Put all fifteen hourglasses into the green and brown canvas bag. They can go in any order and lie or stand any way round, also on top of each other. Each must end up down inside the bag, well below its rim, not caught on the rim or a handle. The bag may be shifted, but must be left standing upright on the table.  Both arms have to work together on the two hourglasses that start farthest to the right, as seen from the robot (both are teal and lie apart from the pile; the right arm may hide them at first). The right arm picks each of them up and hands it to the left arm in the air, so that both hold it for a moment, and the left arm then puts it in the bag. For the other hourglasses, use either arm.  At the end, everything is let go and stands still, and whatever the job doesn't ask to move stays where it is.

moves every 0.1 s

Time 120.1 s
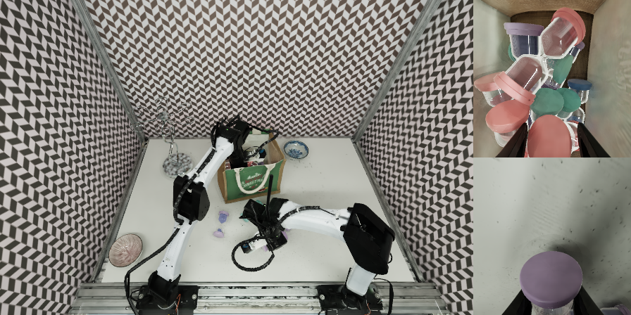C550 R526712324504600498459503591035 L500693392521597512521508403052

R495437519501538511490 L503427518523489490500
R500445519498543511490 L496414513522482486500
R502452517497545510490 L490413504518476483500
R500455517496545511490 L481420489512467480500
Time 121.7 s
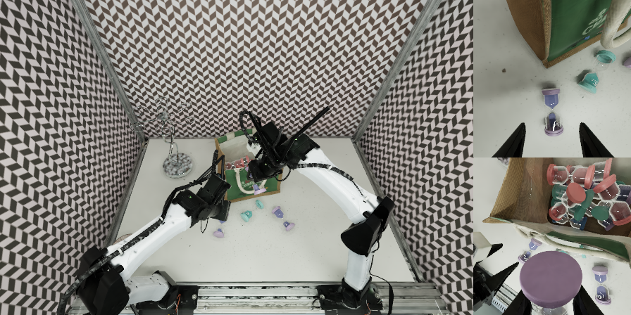C550 R508660363459588525586528543035 L478691344515589543596497473056

R472463534510516512490 L499553486499490503500
R481472523508511508490 L500534496502492502500
R488477516507508506490 L500523500503495502500
R493479510507505505490 L499510504505496501500
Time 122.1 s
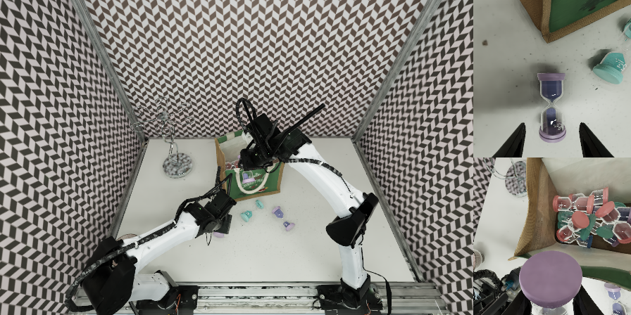C550 R502656370456584532588532535035 L478704339510592538598498478056

R497482506506503504490 L499501506506497501500
R497482504506502503490 L499498507506498501500
R497483504506502503490 L498498505505499501500
R497482504506502503490 L498498505505499501500
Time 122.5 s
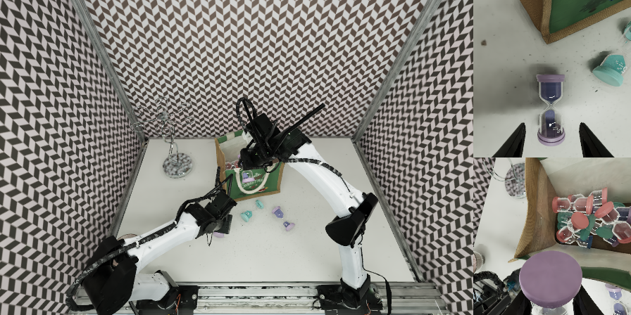C550 R502656371457584533588532534035 L478705340510592539598498479056

R497483504506501503490 L497498505505499502500
R497484503506501503490 L497498504504499502500
R498488503504501502490 L498498502503499501500
R499491502503500502490 L499498501
